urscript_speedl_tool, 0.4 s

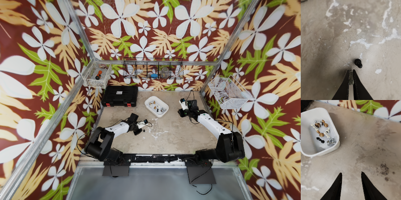R 282 756 483, -21 78 59, 94 0 33, 45. L -77 871 355, 42 89 20, 43 0 -90, 10. Camera 895, 1 78 63, 100 -1 0

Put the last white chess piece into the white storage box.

speedl(in_tool([0.000, 0.000, 0.000, 0.00, 0.00, 0.00]), a=5) # right
rq_move(128) # right
speedl(in_tool([0.056, -0.007, -0.099, 0.01, 0.01, 0.00]), a=5) # left
rq_move(254) # left
